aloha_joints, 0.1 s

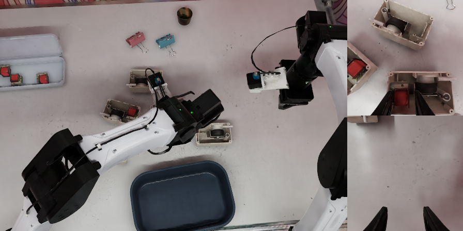R joints -2 116 99 -74 -5 -94, 383 -305 102, -1 9 -100, 100 3 -1, 49. L joints -53 127 97 -50 -35 -73, 350 -5 53, 53 23 -82, 41 -91 1, 29. Camera 10 -15 878, 38 -2 -93, 1 -100 2
[-0.928, 2.211, 1.699, -0.879, -0.603, -1.276, 0.31, -0.035, 2.024, 1.723, -1.290, -0.091, -1.647, 0.53]

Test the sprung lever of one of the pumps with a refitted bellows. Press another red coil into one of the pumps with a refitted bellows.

[-0.931, 2.223, 1.713, -0.888, -0.605, -1.279, 0.38, -0.035, 2.024, 1.723, -1.290, -0.091, -1.647, 0.54]
